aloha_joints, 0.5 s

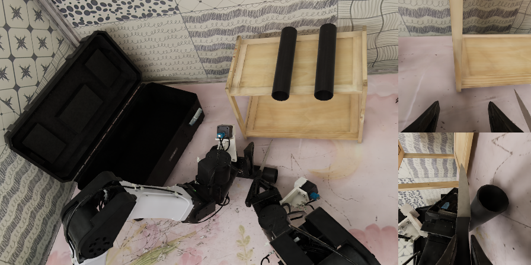R joints 43 115 32 71 14 92, 357 -30 58, 86 45 -23, -20 -12 -97, 19. L joints -38 123 61 38 -28 -13, 470 35 50, 91 -13 -38, -13 -99 4, 61. Camera 0 -205 866, 50 36 -79, 19 -93 -30
[-0.661, 2.151, 1.072, 0.656, -0.484, -0.227, 0.65, 0.757, 2.009, 0.551, 1.237, 0.244, 1.605, 0.20]

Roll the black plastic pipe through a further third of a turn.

[-0.657, 2.176, 1.054, 0.615, -0.465, -0.238, 0.65, 0.858, 1.862, 0.354, 1.232, 0.253, 1.617, 0.00]
